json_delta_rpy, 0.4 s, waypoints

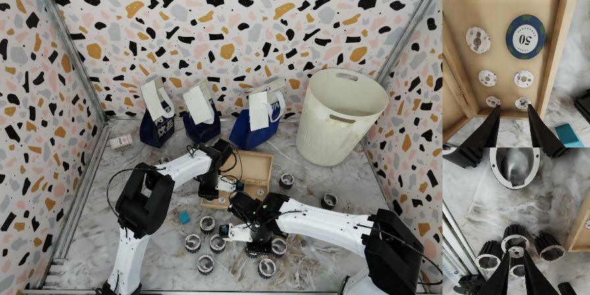R 165 -64 62, 3 3 -100, 99 -11 3, 23. L 359 78 27, 7 -2 -100, -99 11 -8, 43. Camera -109 53 868, 63 -1 -78, 0 -100 2

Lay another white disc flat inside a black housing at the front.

{"right": {"position": {"x": 0.5, "y": 1.0, "z": 1.5}, "rotation": {"roll": 0.4, "pitch": -0.2, "yaw": 0.1}, "grip": 0.14}, "left": {"position": {"x": -1.7, "y": 1.8, "z": -4.0}, "rotation": {"roll": 0.9, "pitch": 0.8, "yaw": -0.4}, "grip": 0.45}}
